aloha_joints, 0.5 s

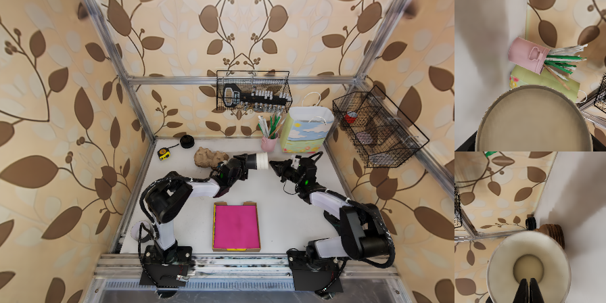R joints 10 80 35 27 -30 82, 373 -151 181, 72 64 -26, -20 -17 -96, 0. L joints -45 104 55 30 -14 -112, 396 -28 156, 82 -47 -32, 42 12 90, 69. Camera -174 37 899, 65 3 -76, 4 -100 -1
[-0.789, 1.816, 0.966, 0.517, -0.240, -1.959, 0.75, 0.181, 1.392, 0.604, 0.479, -0.521, 1.424, 0.00]

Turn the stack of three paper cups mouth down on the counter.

[-0.789, 1.816, 0.966, 0.517, -0.240, -1.956, 0.72, 0.251, 1.424, 0.601, 0.521, -0.457, 1.448, 0.00]
